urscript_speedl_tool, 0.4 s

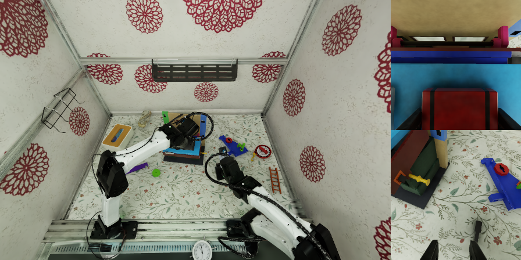R 127 745 396, -16 63 76, 97 -5 24, 29. L -59 709 496, 8 87 49, 99 -2 -13, 70. Camera 879, 0 77 64, 100 0 0

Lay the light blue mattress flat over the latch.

speedl(in_tool([0.000, 0.000, 0.000, 0.00, 0.00, 0.00]), a=5) # right
rq_move(173) # right
speedl(in_tool([0.000, 0.000, 0.001, 0.00, 0.00, 0.00]), a=5) # left
rq_move(177) # left
